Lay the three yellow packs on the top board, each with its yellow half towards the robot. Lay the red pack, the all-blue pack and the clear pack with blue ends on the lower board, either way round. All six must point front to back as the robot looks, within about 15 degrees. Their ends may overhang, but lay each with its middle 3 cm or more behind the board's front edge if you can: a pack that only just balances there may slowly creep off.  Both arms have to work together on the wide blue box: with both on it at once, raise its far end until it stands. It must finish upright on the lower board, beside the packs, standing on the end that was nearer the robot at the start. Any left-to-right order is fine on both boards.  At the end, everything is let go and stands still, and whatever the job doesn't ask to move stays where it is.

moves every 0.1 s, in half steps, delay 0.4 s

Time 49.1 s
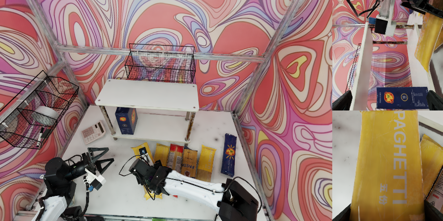C547 R487686328474579556590499543080 L447657331587501548500600498093

R486384527533434529490 L545492492506516499500
R488388521533434526490 L546490494506516499500
R493396518531432525490 L546484494508516499500
R499402514528432523490 L546480494510516498500
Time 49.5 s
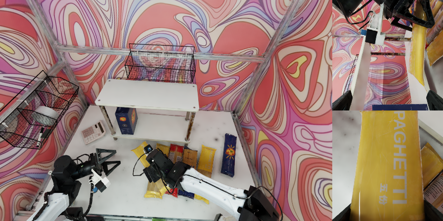C547 R493682330460579547576500565080 L455659329592502538500600495093

R500402513528430523490 L545476498510516498500
R500398510528428523490 L547472499511516496500
R496390512528426525490 L548468501513518497500
R494392513527424527490 L547470499514516496500
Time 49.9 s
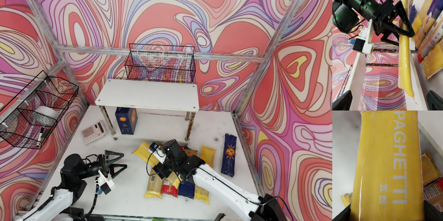C547 R500679331449578535557500582080 L463662326596504528499600492093

R500406510524424524490 L547470499512516494500
R506422502518426522490 L536472501511512496500
R509428495515428523490 L527470504511508496500
R501430493513440526490 L528466510512504494500
